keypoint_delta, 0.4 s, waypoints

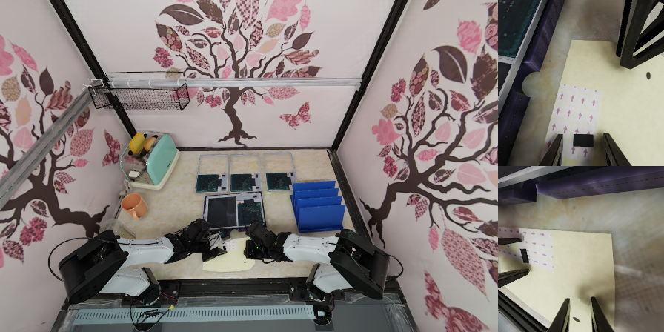R -14 871 263, -50 85 13, 86 49 10, 19. L -119 876 285, 63 75 18, 28 0 -96, 37. Camera 892, -1 77 64, 100 1 0

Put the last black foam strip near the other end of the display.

R497504501502500504494496503 L500500500491502522505501476
